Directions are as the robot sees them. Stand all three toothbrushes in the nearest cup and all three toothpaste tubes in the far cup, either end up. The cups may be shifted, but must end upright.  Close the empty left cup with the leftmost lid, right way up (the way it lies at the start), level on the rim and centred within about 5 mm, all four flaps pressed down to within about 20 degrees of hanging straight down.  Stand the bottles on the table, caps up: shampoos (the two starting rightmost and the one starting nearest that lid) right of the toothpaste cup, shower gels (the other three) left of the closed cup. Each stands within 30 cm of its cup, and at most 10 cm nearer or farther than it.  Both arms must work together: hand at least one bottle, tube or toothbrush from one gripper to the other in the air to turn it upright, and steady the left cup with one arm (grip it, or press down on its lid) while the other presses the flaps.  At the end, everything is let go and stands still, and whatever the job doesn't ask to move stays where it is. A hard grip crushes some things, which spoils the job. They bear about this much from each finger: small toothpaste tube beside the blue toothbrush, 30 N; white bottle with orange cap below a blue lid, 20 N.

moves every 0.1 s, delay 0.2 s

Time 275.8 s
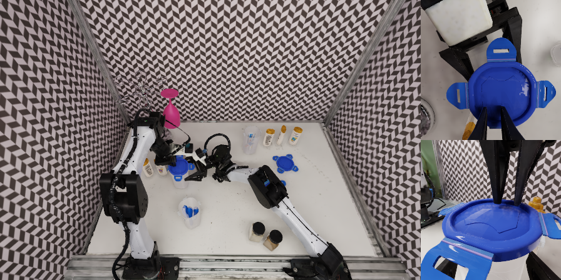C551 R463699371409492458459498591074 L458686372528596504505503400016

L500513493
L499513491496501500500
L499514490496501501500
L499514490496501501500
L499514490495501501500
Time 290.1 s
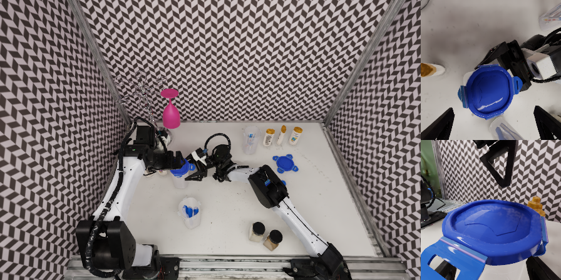C551 R464699371409493459459498591074 L459678366537584541593465489094

hold
R500499500 L498499504502498503500
R500498500 L496498508505496505500
L498500510506494506500
R501498500 L501504510506494506500
L504510508505495504500
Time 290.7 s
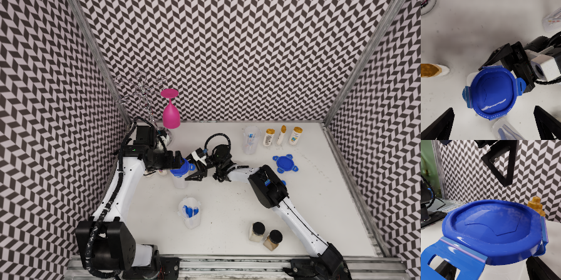C551 R464699371409493459459498591074 L457678367532584544595469490094

L504515506503497503500
L502517505502498501500
L501516506
L500515504501498500500
L500513502500497500500
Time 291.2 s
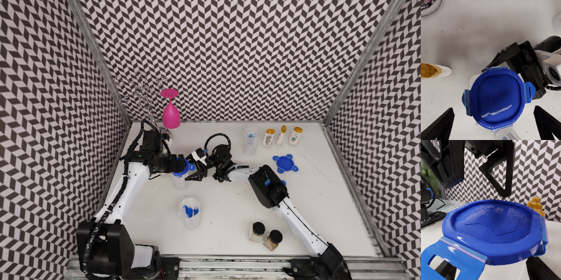C551 R464699371409493459459498591074 L458684367527585546596474492094

L504507503
L508503504
L512501504
L513502503
L511503502500499499500
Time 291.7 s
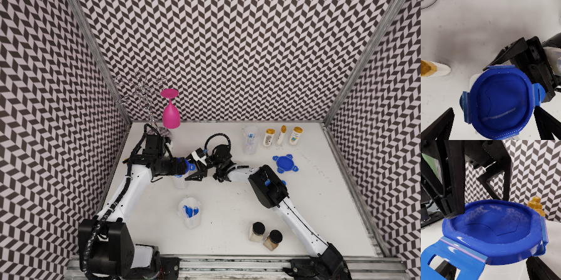C551 R464699371409493459459498591074 L460687367526585546596474493094

L509503502
L506502502
L506502502
L506502502
L506502502
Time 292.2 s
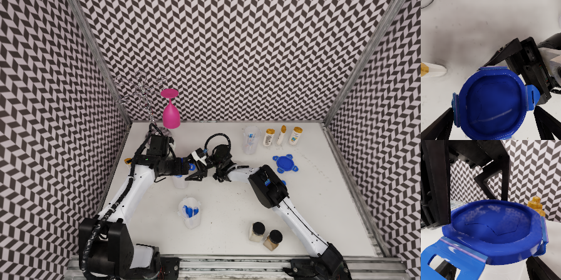C551 R464699371409493459459498591074 L462688367525585546597475494094

L506502502
L506502502
L505502502
L505502502
L504502501
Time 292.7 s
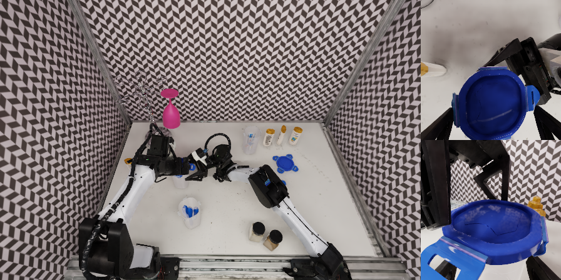C551 R464699371409493459459498591074 L462688367525585546597475494094

L503502501
L503502500
L502502500
L502502499
L502502499
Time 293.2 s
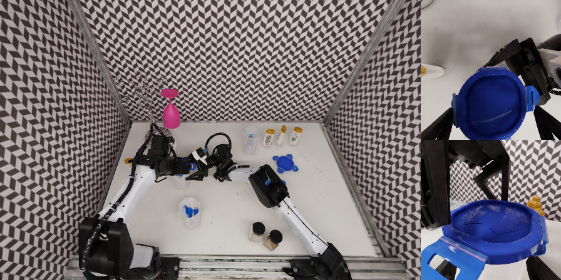C551 R464699372409493459459499591074 L463688368525585547596474494094

L502502499
L502502499
L502501499
L501501499
hold
L498499498
L498499498
L498499499
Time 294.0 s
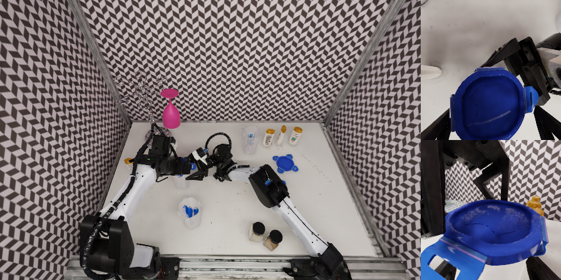C551 R464699372409493459459499591074 L463689368527585546596473494094

L499499498
L499499498
L498499499
R499500500 L496500499500500503500
R500500500 L495502499499499505500
L495504500499498509500
R501501500 L495506501499497512500
L496506503499497515500
L496507504499497515500
L496506504499496515500
L497504505500496514500
L499500505501497511500
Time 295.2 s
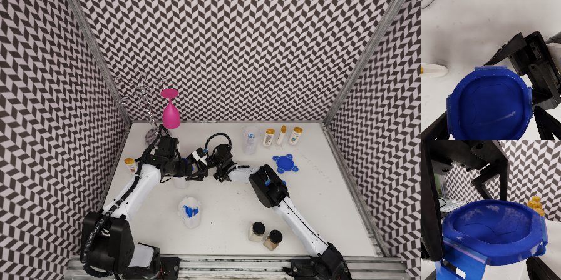C551 R464699371409493459459498591074 L464692367515588545599487494094

L501498505501498508500
L499497505501499505488
L498495505501499503488
L498494505501499501492
L497495505501499501493
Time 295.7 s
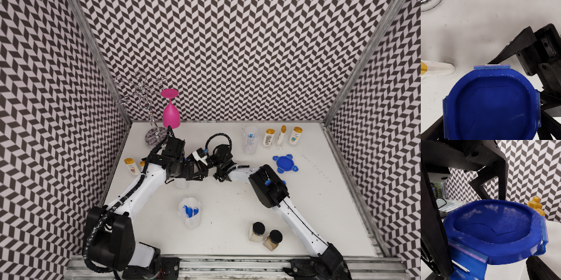C551 R465699371409493459459498591074 L463693367506589545600496495090

L497495506501499501493
L497495505501499502493
L496495505501498504514
L493495504500497506505
L492495505501496510500
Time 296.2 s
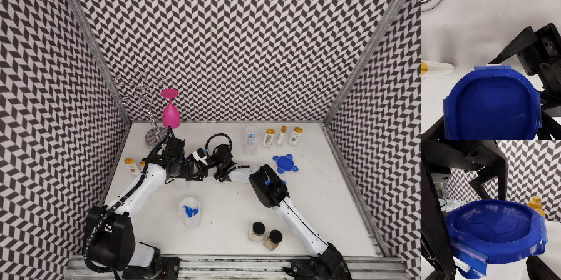C551 R465699371409493459459497591074 L463693367506589545600496495089

L493494507502496513500
L494493509503496512500
L495492510503496511500
L495491510504497508489
L495491510504497506489
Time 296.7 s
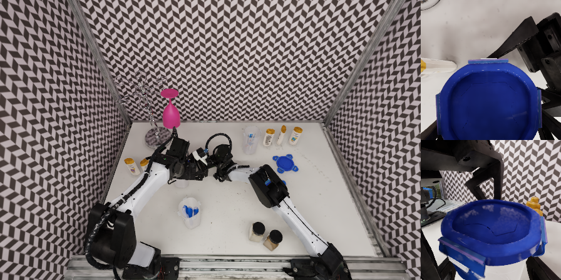C551 R464699372409492460460498592074 L464694366499590543600503494093

L496491509504498504493
L498491509504498503500
L498491509504498503500
L498491509504498503500
L498491509503498503514
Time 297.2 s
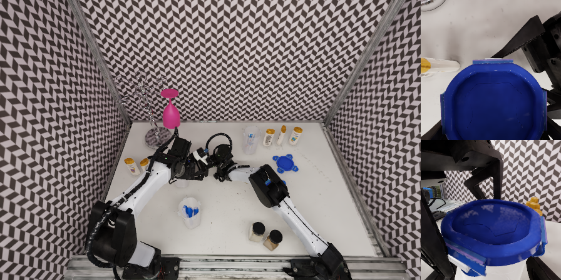C551 R465699372409492460460497591074 L463694366497590543600506495085

L498491509504498502509
L498491504502499501506
L497497496499500500500
L500489493497502495500
L504480491496504490500
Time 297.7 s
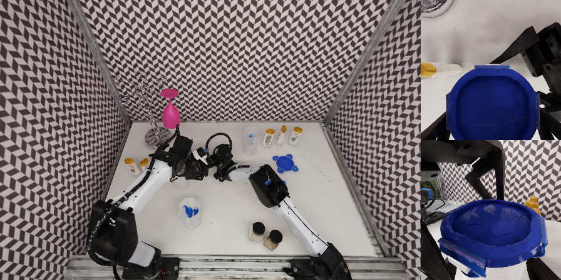C551 R465699372409492460460498592074 L463692368495589545600508496093

L501469491497504484500
L498462492499503480500
L489461484502499488500
L485465477503496496500
L493476470502498503500
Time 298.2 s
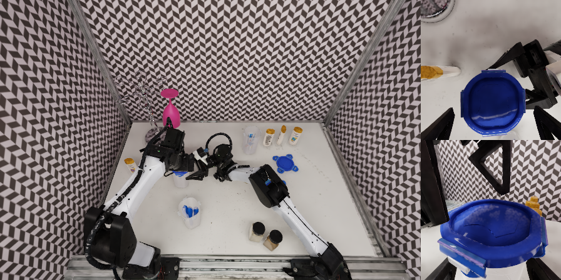C551 R465699372409492460460498592074 L462680369507588547600493498093

L499484468501498506500
L503493473500500506500
L502499480499500505500
L496503486498498504500
L495506490497498503500
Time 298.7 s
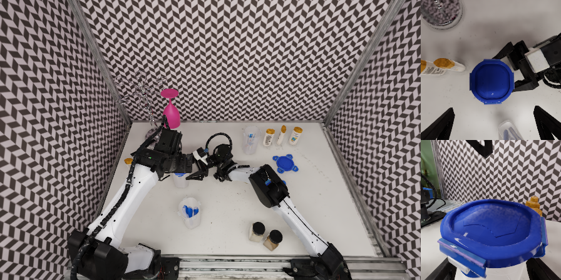C551 R465699372409492460460498592074 L464671361505585553600497496093

L494506491497498502500
L495506492497499501500
L495506492
L496506492
L496505492
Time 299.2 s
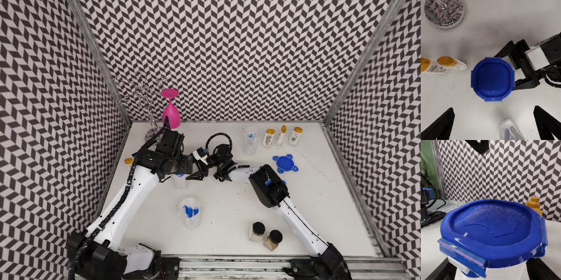C551 R465699372409492460460498591074 L463671361502585553600499497093

L497505493
L498505495
L499504498
hold
hold
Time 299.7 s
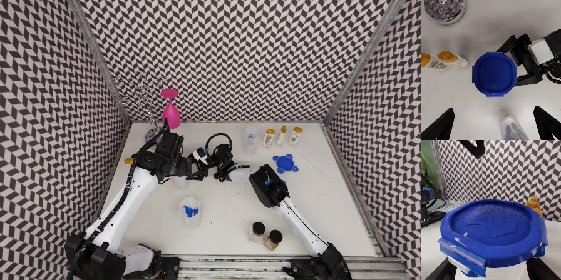C551 R465699372409492460460498591074 L462672359502586551600500498093

hold
hold
R499497501500500499520 L503499497499507498500
R499495501500500499520 L505499493499514497500
R500492501500500500513 L500499489500522495500
R501487502 L495498486501528494500
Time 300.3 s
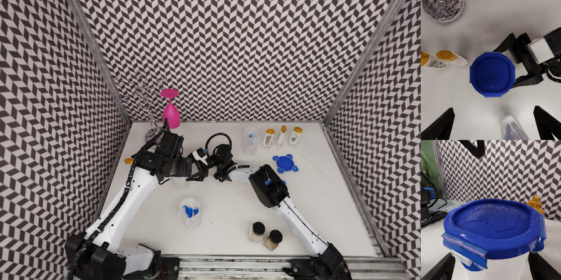C551 R464700371409494458458500591093 L462672358504587550600498495093

R505480504 L490498487505531494500
R508475506502501502500 L491499488509534493500
R514468509503501503500 L492501487514535494500
R519462511503501504500 L493499489518535494500
R525459514503501504500 L492499491522532495500
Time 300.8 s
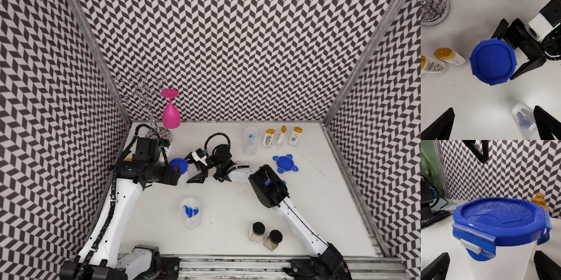C551 R465699370410494456456501590093 L453675352522585548595492470093

R531459518503502503500 L491499493525529495500
R535461520502502502500 L491501494523524497500
R536462520502502502500 L493500495522520498500
R533466518502502502500 L497498498518516498500
R529470516501503501500 L498498499514511498500
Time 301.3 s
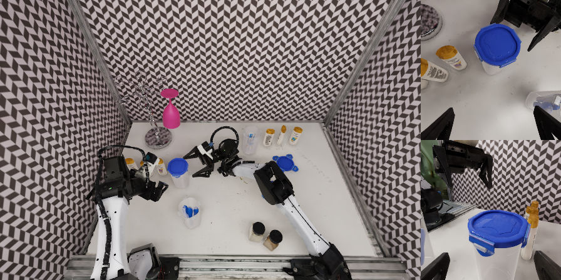C551 R473690375410493456456500590093 L443679347538573557586495450093

R522473512501503501500 L502495502511509498500
R517475510502503502500 L504494503508507499500
R512477507502503502500 L506493503507506499500
R509482506502502502500 L505493503506505498500
R508482506502503502500 L505493503505504498500
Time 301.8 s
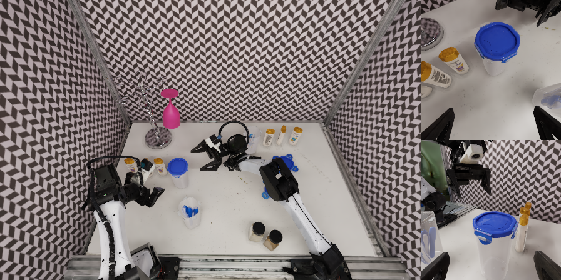C551 R479687378410494457456501590093 L442681346541568560583499445093

R507482507502503502500 L505494503504504498500
R507482507502503502500 L504495502503503498500
R507482507502503502500 L502497502502502499500
R507484507502503502500 L501498501
R505490505501502502500
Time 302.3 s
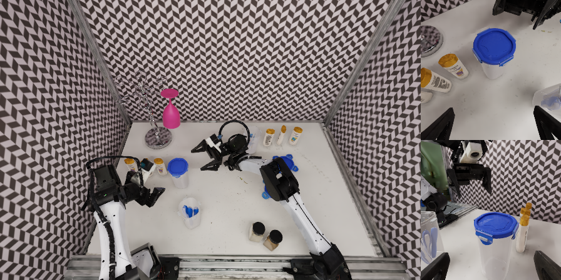C551 R480685378410494457457500590093 L443679346544565561581500442093

R502497503
R499503501
R497504501
R497505501
R497505501
